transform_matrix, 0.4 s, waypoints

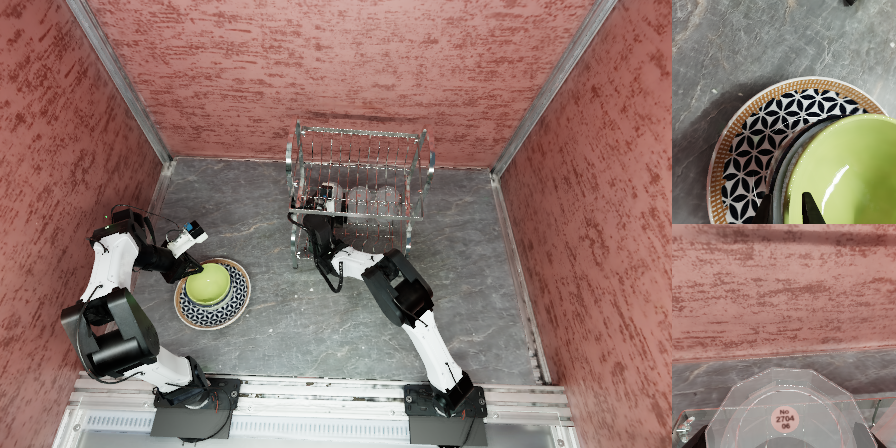R 528 -1 120, 99 -13 -11, -13 -99 2, 75. L 285 340 124, 19 -49 -85, -70 -67 23, 16. Camera -81 -11 991, 51 -1 -86, 3 -100 3
right matrix: 0.109 -0.128 0.986 0.528 0.010 -0.991 -0.130 -0.001 0.994 0.024 -0.107 0.120; gripper: 0.075
left matrix: 0.682 -0.705 0.194 0.285 -0.553 -0.671 -0.493 0.340 0.478 0.229 -0.848 0.124; gripper: 0.016

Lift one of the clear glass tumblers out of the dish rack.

right matrix: 0.106 -0.127 0.986 0.525 0.010 -0.992 -0.129 -0.002 0.994 0.023 -0.104 0.129; gripper: 0.030
left matrix: 0.680 -0.707 0.196 0.272 -0.561 -0.673 -0.482 0.348 0.472 0.217 -0.854 0.147
